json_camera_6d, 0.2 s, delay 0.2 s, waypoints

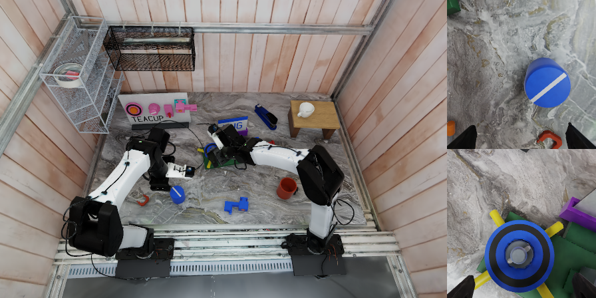R -21 9 1013, -42 0 91, 76 -54 35, 93. L -202 113 916, 14 45 88, -5 89 -45, 81. Camera 950, 2 -54 -84
{"right": {"position": [-0.021, 0.009, 1.013], "rotation": [-0.493, -0.841, -0.223, 0.763, -0.541, 0.353], "gripper": 0.093}, "left": {"position": [-0.202, 0.113, 0.916], "rotation": [0.989, -0.018, -0.144, -0.049, 0.891, -0.452], "gripper": 0.081}}

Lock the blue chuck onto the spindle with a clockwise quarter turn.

{"right": {"position": [-0.020, 0.009, 1.009], "rotation": [-0.490, -0.838, -0.239, 0.760, -0.545, 0.355], "gripper": 0.094}, "left": {"position": [-0.192, 0.140, 0.922], "rotation": [0.946, 0.164, -0.280, -0.294, 0.799, -0.524], "gripper": 0.080}}
